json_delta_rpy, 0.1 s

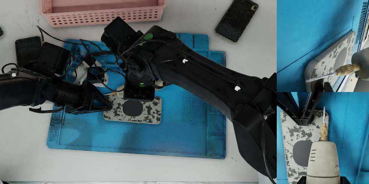R 270 -3 72, 3 12 -99, 100 -5 2, 35. L 243 71 21, -10 -80 -59, -6 -58 81, 0. Camera -5 -6 859, 32 0 -95, 0 -100 0

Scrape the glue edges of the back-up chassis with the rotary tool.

{"right": {"position": {"x": -0.3, "y": -0.3, "z": -0.2}, "grip": 0.00}}
